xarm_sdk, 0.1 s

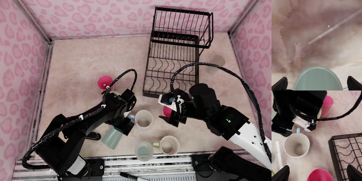R 222 -71 205, 35 67 -66, 93 -34 14, 90. L 175 133 29, -21 2 -98, -53 -84 9, 90. Camera 27 52 860, 38 -1 -93, -4 -100 -1
right.set_servo_cartesian([222.3, -71.2, 205.0, 167.9, -47.7, 78.7])
right.set_gripper_position(850)
left.set_servo_cartesian([175.4, 133.0, 29.1, 174.6, 10.9, -33.0])
left.set_gripper_position(847)

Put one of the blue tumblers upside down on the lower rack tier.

right.set_servo_cartesian([222.3, -71.3, 205.1, 167.9, -47.7, 78.6])
left.set_servo_cartesian([175.4, 132.7, 28.9, 174.6, 10.9, -33.0])
left.set_gripper_position(452)
